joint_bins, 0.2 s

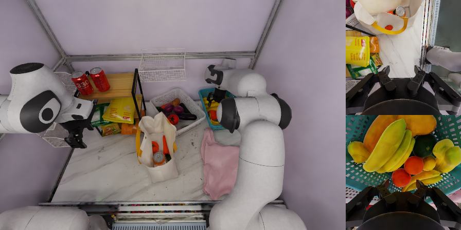R joints -5 48 -2 -74 7 103 -14, 664 -362 89, -29 12 -95, -64 -76 10, 83. L joints -2 -47 -3 -153 -2 106 43, 304 277 339, 0 0 -100, -100 1 0, 76. Camera -33 -81 881, 63 1 -77, -1 -100 -2

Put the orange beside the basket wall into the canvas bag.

128 129 128 125 128 132 128 248 128 128 128 128 128 128 128 230
